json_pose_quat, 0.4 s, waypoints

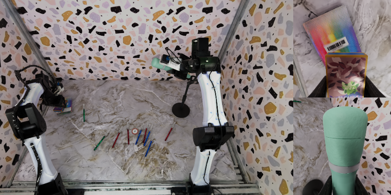R 470 -204 375, 61 54 -58, 78 -25 58, 32. L 483 441 69, 22 -5 -97, -12 -99 3, 54. Camera -136 -75 877, 64 -2 -76, -2 -100 1
{"right": {"position": [0.470, -0.204, 0.375], "rotation": [0.015, 0.644, 0.613, 0.458], "gripper": 0.032}, "left": {"position": [0.483, 0.441, 0.069], "rotation": [0.020, 0.991, -0.060, 0.114], "gripper": 0.054}}

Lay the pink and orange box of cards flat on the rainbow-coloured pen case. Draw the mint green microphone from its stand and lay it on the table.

{"right": {"position": [0.472, -0.205, 0.371], "rotation": [0.014, 0.647, 0.612, 0.455], "gripper": 0.029}, "left": {"position": [0.517, 0.449, 0.060], "rotation": [0.004, 0.993, 0.004, 0.115], "gripper": 0.051}}
